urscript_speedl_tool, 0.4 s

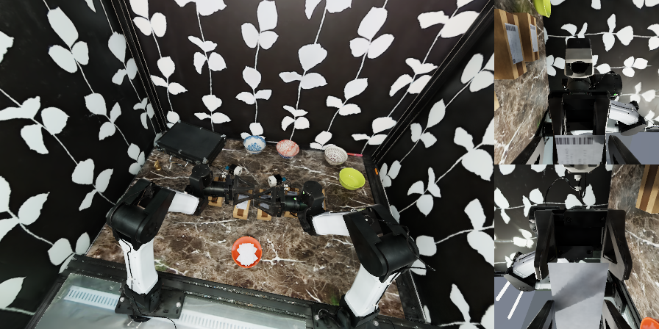R 52 625 358, -100 0 7, 0 100 -3, 40. L 31 629 397, 100 0 -8, 1 -100 2, 60. Camera 797, 2 77 64, 100 -3 0

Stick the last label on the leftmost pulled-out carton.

speedl(in_tool([0.000, -0.001, 0.000, 0.00, 0.00, -0.01]), a=5) # right
rq_move(178) # right
speedl(in_tool([0.002, -0.002, 0.001, 0.01, 0.01, -0.01]), a=5) # left
rq_move(89) # left
